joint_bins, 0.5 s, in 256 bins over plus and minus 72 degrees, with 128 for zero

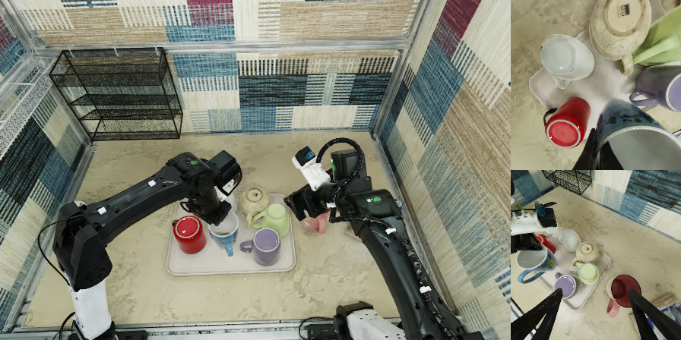R joints 11 60 63 -46 -19 -18, 286 -199 247, 61 43 -66, 58 -82 0, 92. L joints -47 109 101 -74 -5 -11, 280 33 139, 13 -4 -99, -58 -81 -5, 7. Camera -152 -79 870, 63 -1 -77, -3 -100 -2

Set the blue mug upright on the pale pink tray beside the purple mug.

128 128 128 128 128 128 254 128 128 111 142 128 128 0
